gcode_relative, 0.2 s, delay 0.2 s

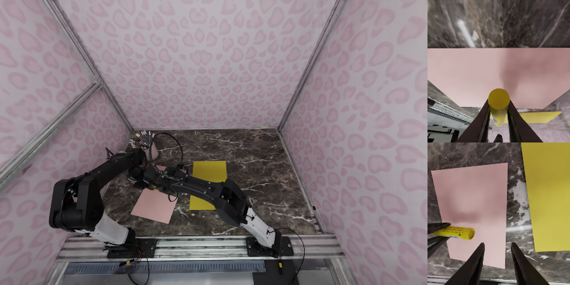R 237 139 85, 27 11 -96, -22 -96 -17, 40. L 269 271 51, -8 -24 -97, 97 -24 -2, 24. Camera -47 -60 802, 64 0 -77, -1 -100 0

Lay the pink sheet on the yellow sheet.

T1 G91 G1 X0.1 Y-0.1 Z-3.2 A-0.5 B0.1 C0.1 S40.3
T2 G91 G1 X-0.3 Y0.2 Z-0.8 A0.0 B0.0 C0.0 S14.2
